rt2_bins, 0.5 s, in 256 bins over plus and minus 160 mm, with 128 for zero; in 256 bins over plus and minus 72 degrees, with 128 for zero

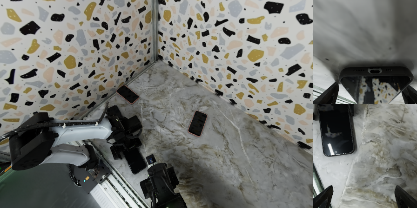R 159 35 76, 19 41 -89, 92 -40 1, 93. L 152 214 15, -9 -27 -96, 95 -30 0, 92. Camera 120 2 769, 38 35 -86, 67 -74 0

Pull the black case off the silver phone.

0 128 128 128 128 128 128 0 128 128 128 128 128 128 0
